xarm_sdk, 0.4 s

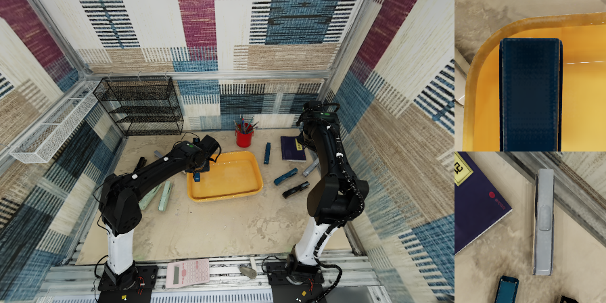R 427 -437 223, 29 -44 -85, -76 -65 8, 52. L 403 73 127, 45 19 -87, 11 -98 -15, 25. Camera -50 -65 794, 63 0 -78, -2 -100 -1
right.set_servo_cartesian([427.0, -437.1, 222.9, 174.8, -31.2, -46.6])
right.set_gripper_position(471)
left.set_servo_cartesian([403.5, 73.3, 127.5, -170.3, -27.9, 2.1])
left.set_gripper_position(228)

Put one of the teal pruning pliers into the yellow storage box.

right.set_servo_cartesian([421.6, -436.4, 222.1, 174.4, -29.5, -46.9])
right.set_gripper_position(463)
left.set_servo_cartesian([405.4, 74.5, 130.0, -169.8, -28.6, 2.0])
left.set_gripper_position(0)
